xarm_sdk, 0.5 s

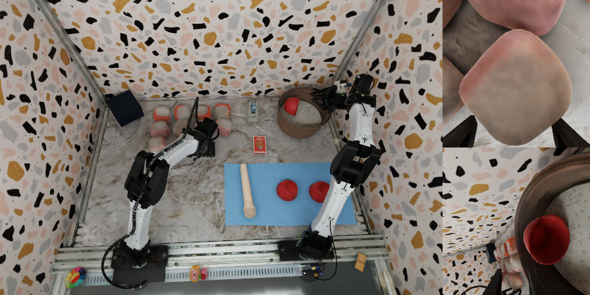R 576 -405 201, 66 57 -50, -31 -40 -86, 27. L 419 81 33, 32 1 -95, 0 -100 -1, 73. Camera -89 21 978, 49 -3 -87, -4 -100 1
right.set_servo_cartesian([576.5, -405.1, 200.5, -120.1, -4.7, -46.5])
right.set_gripper_position(245)
left.set_servo_cartesian([419.2, 81.0, 33.4, -179.3, -18.7, -0.2])
left.set_gripper_position(664)

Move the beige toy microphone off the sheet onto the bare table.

right.set_servo_cartesian([576.5, -405.1, 200.5, -120.1, -4.6, -46.5])
right.set_gripper_position(243)
left.set_servo_cartesian([341.5, 36.1, 93.6, -179.5, -17.7, 0.3])
left.set_gripper_position(668)
